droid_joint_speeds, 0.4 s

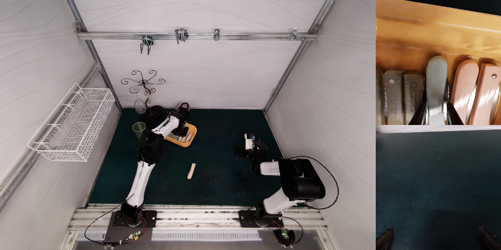R joints -2 92 25 37 -11 1, 386 -284 60, 85 17 -50, 14 -99 -10, 94. L joints -23 141 121 -56 -2 -5, 493 96 26, 24 -7 -97, -31 -95 0, 25. Camera -121 56 872, 64 -1 -77, 0 -100 1

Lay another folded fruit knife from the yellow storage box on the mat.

[0.00, 0.00, 0.00, 0.00, 0.00, 0.00, 0.00, 0.00, 0.01, -0.01, 0.02, 0.00, 0.00, 0.75]
